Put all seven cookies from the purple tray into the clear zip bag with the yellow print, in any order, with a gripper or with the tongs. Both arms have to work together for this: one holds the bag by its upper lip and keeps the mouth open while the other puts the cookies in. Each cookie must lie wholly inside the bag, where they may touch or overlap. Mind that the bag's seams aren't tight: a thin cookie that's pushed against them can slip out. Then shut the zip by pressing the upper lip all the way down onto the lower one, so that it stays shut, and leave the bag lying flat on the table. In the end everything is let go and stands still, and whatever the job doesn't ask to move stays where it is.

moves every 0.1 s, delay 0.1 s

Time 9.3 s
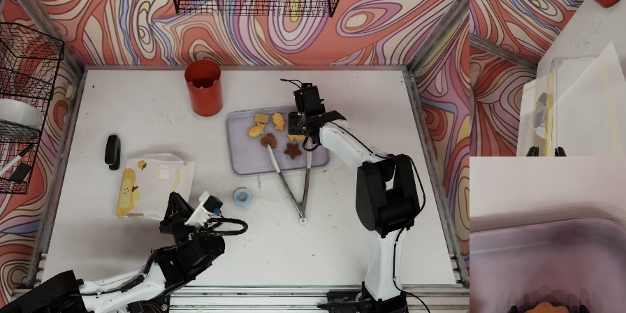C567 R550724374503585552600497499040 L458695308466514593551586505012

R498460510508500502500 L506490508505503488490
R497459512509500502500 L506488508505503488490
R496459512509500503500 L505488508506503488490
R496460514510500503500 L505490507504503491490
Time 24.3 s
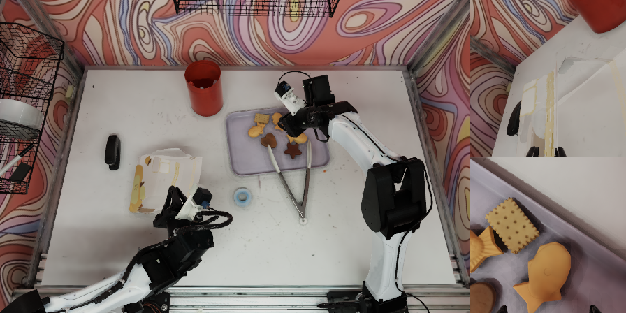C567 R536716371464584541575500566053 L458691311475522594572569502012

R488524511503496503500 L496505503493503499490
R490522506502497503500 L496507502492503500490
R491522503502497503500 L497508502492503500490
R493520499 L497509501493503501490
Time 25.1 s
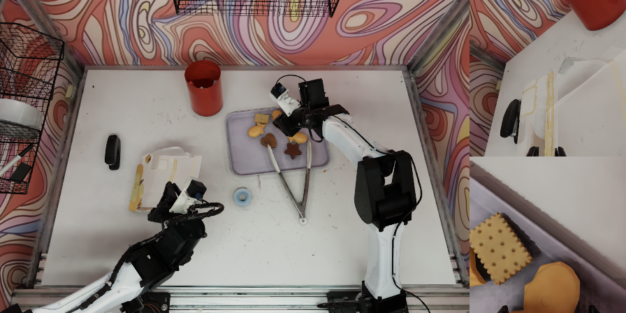C567 R533721376460580544572499569050 L457690313479530593575566496012

R499518493496500499495 L499509499497501502490
R500518492496500498495 L498508499497501502490
R501518492496500498495 L498508499497500502490
R501517492495500498495 L498508498497500502490
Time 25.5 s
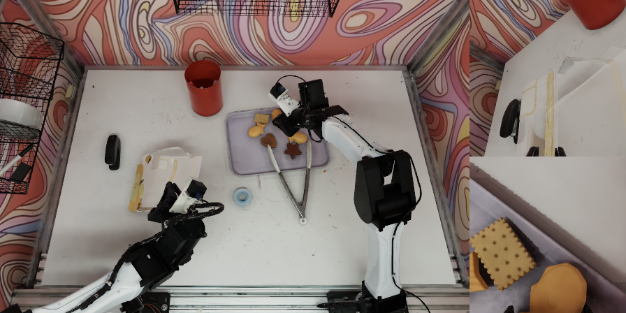C567 R532722377457579544572500570044 L457690313479530593575566495012

R502517492495501497495 L499507498
R502517491495501497495 L499507498
R503518490494501497495 L499506498
R503518490494501497495 L499506498
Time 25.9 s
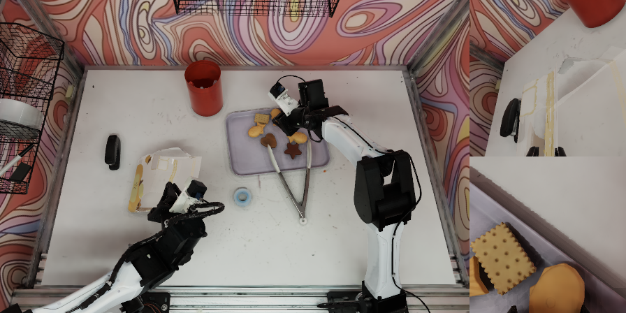C567 R531721377457578545571499570040 L457690313479531593574567494012

R503519489493501497495 L499506498
R504519489493501496495 L499505499
R504520488493501496495 L499505499
R504520488493501496507 L499505499
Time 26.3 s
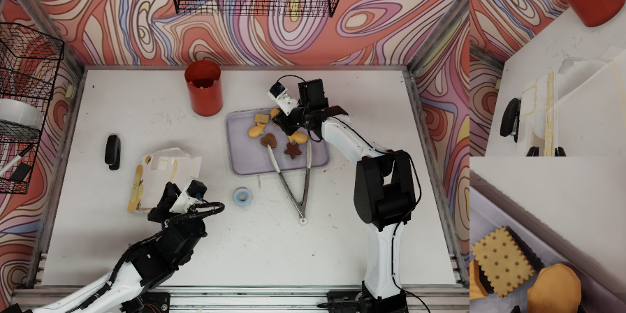C567 R531721378456578546571499570036 L457690313479531593574567494012

R504520488493501496500 L499505499
R505520488492501496500 L499505499
R505521487492501496500 L499505499
R504519489493501496500 L499505499
R504519489493501496500 L499505499
R505519489493501496500 L499505499
R505519489493501496500 L499505498
R504509489493501496500 L499504498
R505500489493501496500 L499504499
R505494489493501496500 L499504499
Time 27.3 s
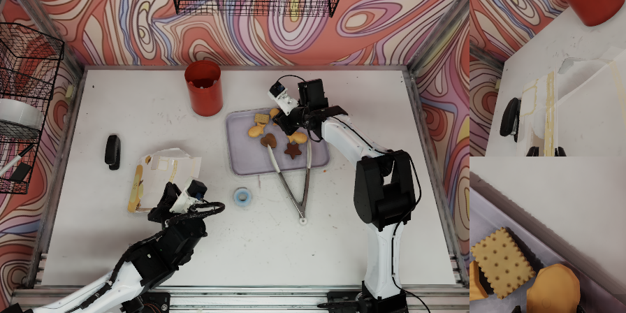C567 R531721378457578546571498570036 L457691313479531593574567494012

R504494489493501497500 L499504499
R503489491495500498500 L499504499
R502485493496500499500 L499504499
R501482494497500499507 L499504499
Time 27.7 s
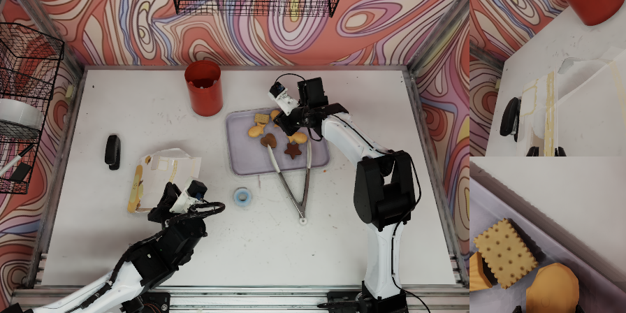C567 R532721376459581542572500570035 L457691313479531593574568494012

R501479497 L499503499
R500476499 L499503499
R499474500 L499503499
R498471502503500501507 L499503499
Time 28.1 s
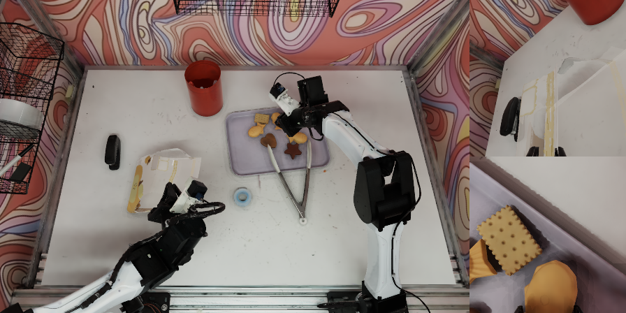C567 R533721374461584538572502569033 L457691312479532593573568494012

R498469504504500502500 L499503499
R497470505505500502500 L499503499
R497470505505500502500 L499503499
R497470506505500502500 L499503499
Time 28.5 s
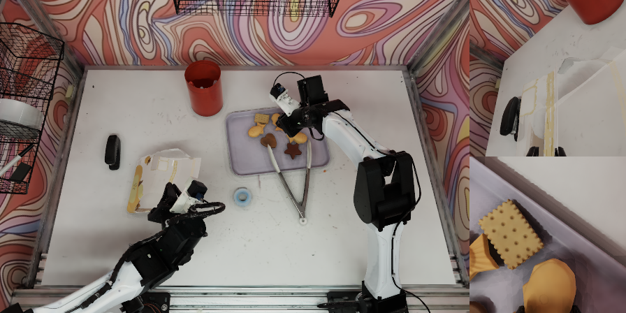C567 R533721373462585537572503569031 L457691312479532592573568493012

R497470506505500502500 L499502499
R496470506505500502507 L499502499
R496470507506500503500 L500502499
R496471508506500503500 L499502499
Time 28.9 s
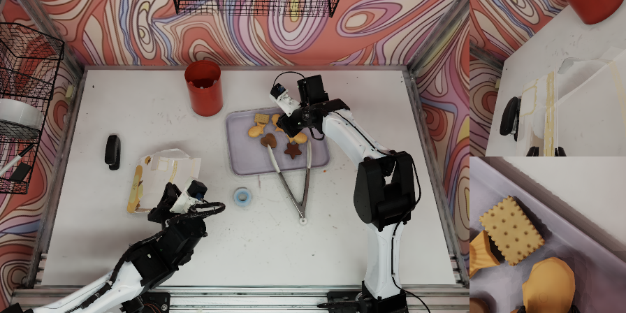C567 R533721373462585536572503569029 L457691312479532592573568493012

R496473508507500503507 L499502499
R496474507506499503500 L500502499
R496480505505499502500 L499502499
R497488504503499502507 L499502499
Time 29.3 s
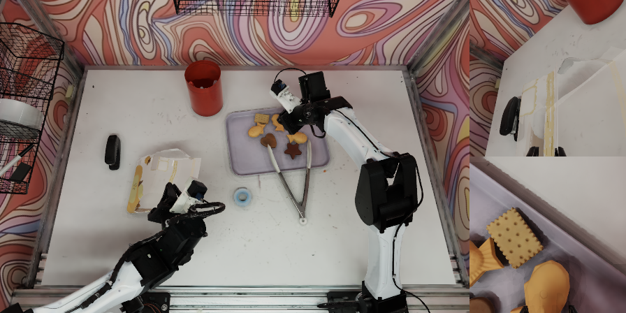C567 R533716374462584538572502569026 L457691312479532592573568493012

R498499501 L499502499
R499505499 L500502499
R499505499499500501507 L500502499
R499505499 L499502499
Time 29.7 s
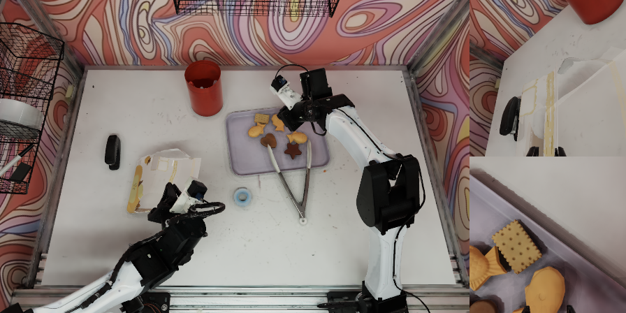C567 R533712375460582541572500569023 L457691312479532592573568493012

R500505499 L499502499
R500506499499500500507 L499502499
R500506498 L500502499
R501506498 L500502499
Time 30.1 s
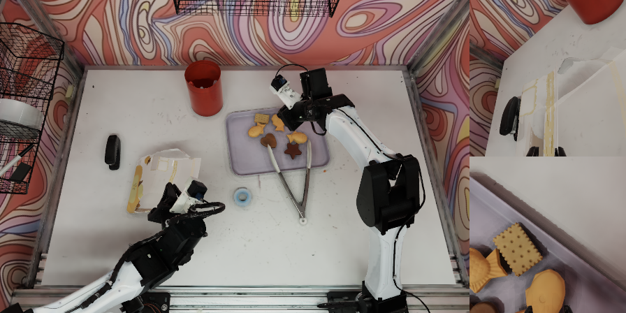C567 R532712375460582541572500570021 L457691312479532592573568493012

R501506498499500499507 L499502499
R501506498 L500502499
R501504499 L500502499
R500503499 L499502499
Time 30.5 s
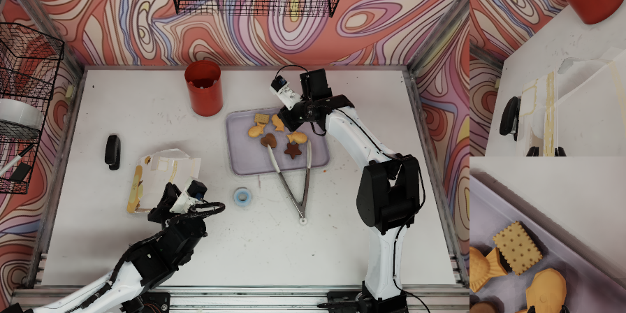C567 R532713375460582541572501570017 L457691312479532592573568493012

R500502500 L499502499
R500502500 L500502499
R504497496500500500519 L500502499
R508492493500500500519 L500502499
R512487489500500500531 L500502499
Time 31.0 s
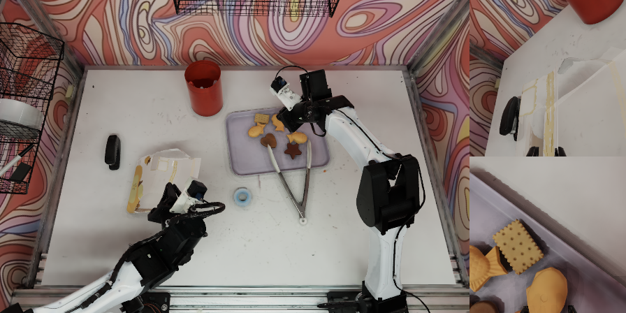C567 R532714374460583540572501570030 L457691312479532592573568494012

R514478490501500500521 L500502499
R514472491503500501511
R513473493503500501500 L499502499
R513480493 L500502499
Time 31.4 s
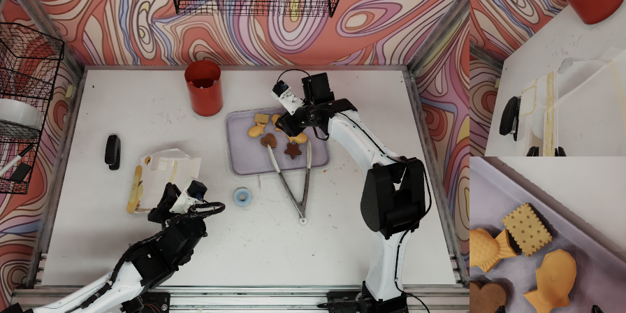C567 R534713370460583539571502570056 L457691312479532592574567494012

R512485494
R512487493
R511486493
R511484494
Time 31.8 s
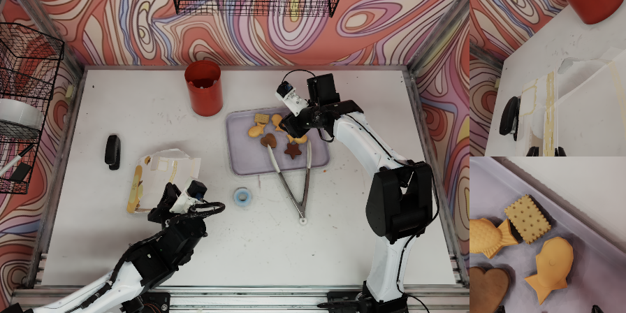C567 R536711368460583539572501570056 L457691312479532592574567494012

R509484496
R507486497
R506488498
R506489498
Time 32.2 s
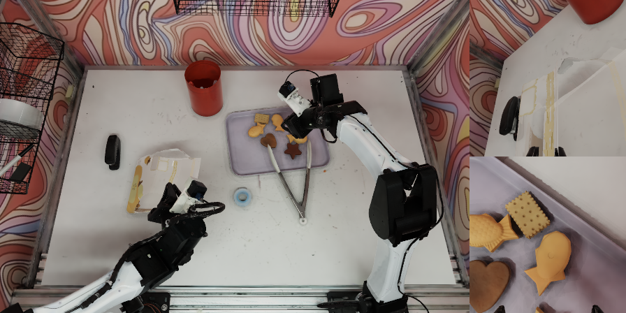C567 R537709367460583539572501570056 L457691312479532592574567494012

R506489499
R506488499
R505489499
R503492499
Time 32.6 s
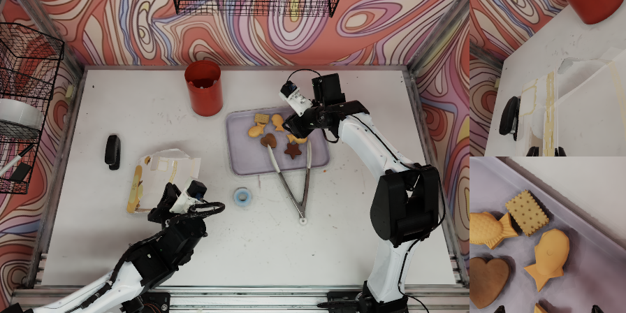C567 R538708367460583540572501570056 L457691312479532592574567494012

R500497499
hold
R499503500
R499503500
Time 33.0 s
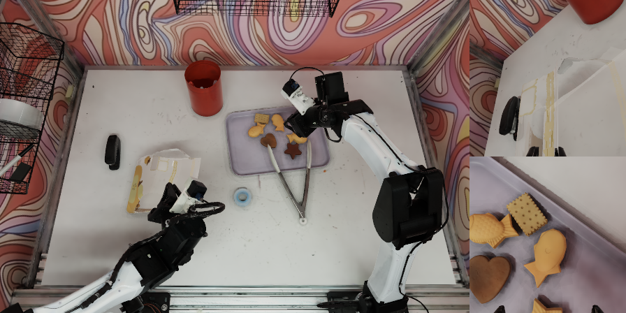C567 R539706367460582540572501570056 L457691312479532592574567494012

R499502501
R500502501
R500502501
R499502501
R499502501
R500502501
R500502501
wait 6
R492511508500508500500
R484521515500516500500
R480531520500522500495
R476537521500524499495
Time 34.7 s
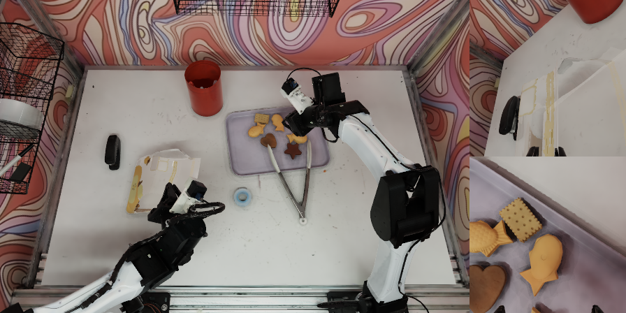C567 R538707368461582542575501566056 L456691312479532592574567494012

R485538518501520499495
R495535517502515500500
R502526514503511500500
R503523509503507500500
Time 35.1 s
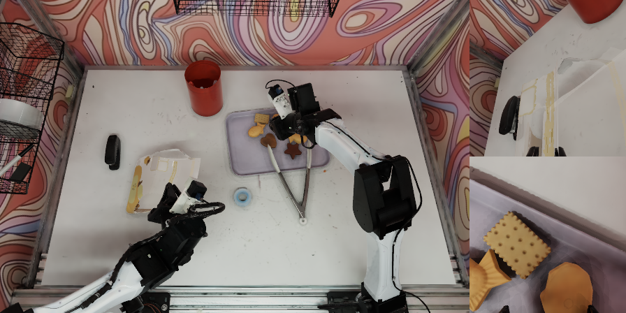C567 R530721372469583546584501554050 L456691312479532592574567493012

R504519504501505499500
R505517501500504499500
R505514500499504498495
R505511500499504499495
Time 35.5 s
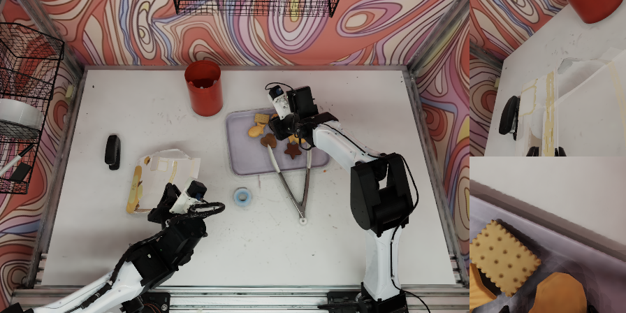C567 R530724374470582549586501551049 L456692312479532592574567493012

R505509500500503499495
R505509500500503499495
R504509499499502498495
R504508497498502498495
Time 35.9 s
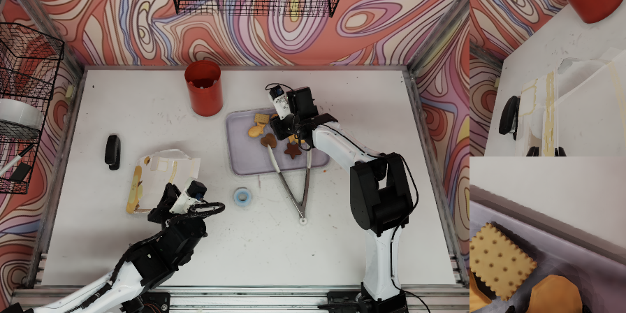C567 R531724375470581551586500550042 L456692312479532592574567493012

R503508496497501499495
R503508496497501499495
R502508496497501499495
R502508496497500499507
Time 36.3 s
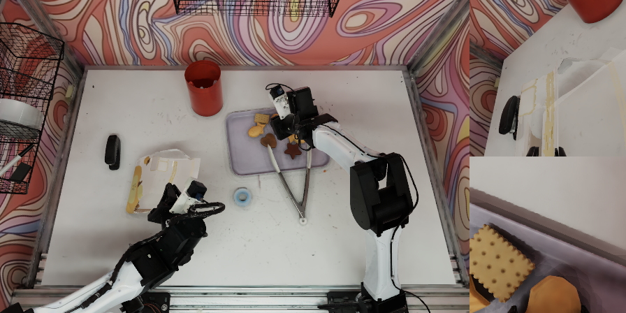C567 R531724375471581551587500549040 L456692312479532592574567493012

R502508496
R502494496
R501481495
R501467496
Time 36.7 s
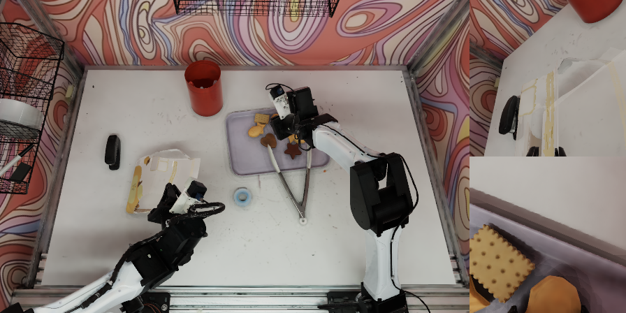C567 R531724375471581551587500549040 L456692312479532592574567493012

R500454498
R499456501
R497457506505500502500
R496459509508499503500
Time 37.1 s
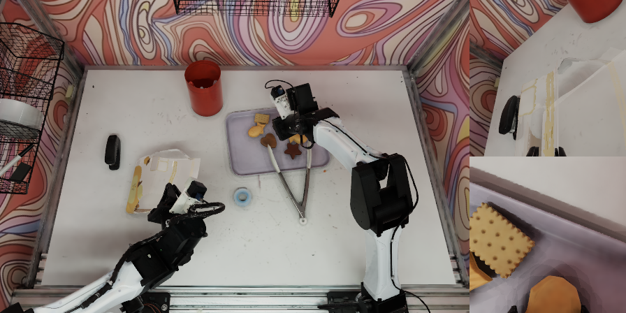C567 R533723371475587543588501548040 L456692312479532592574567493012

R495459511509499503500
R494458513510499504500
R494457514511499504500
R494459514511499504500
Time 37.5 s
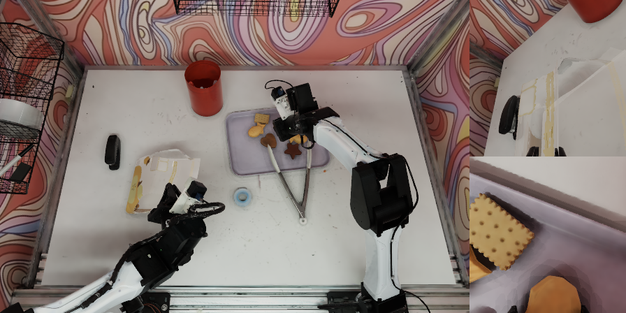C567 R533723371476587542588501548040 L456692312479532592574567493012

R495464512509499504500
R496474509507499503500
R497489505504499502500
R498503500
